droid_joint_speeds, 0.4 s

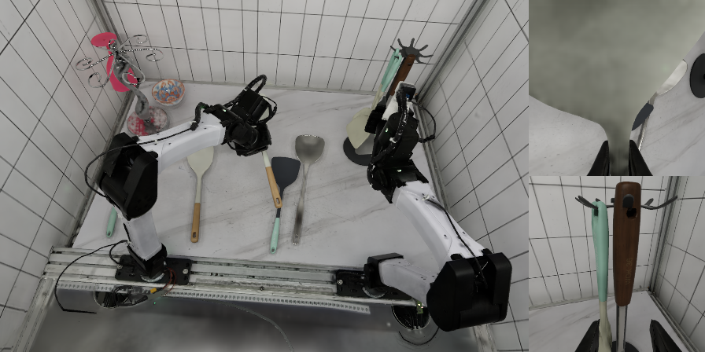R joints 13 63 44 17 28 0, 382 -297 313, 97 -26 -4, -26 -97 3, 40. L joints -37 102 81 -39 4 -53, 350 27 136, 37 -36 -86, 16 -88 44, 15. Camera -190 8 867, 51 1 -86, 6 -100 3

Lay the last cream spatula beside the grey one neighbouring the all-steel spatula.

[-0.01, -0.01, 0.00, 0.00, -0.02, 0.01, 0.57, -0.03, 0.45, 0.47, -0.58, -0.03, 0.38, 1.00]
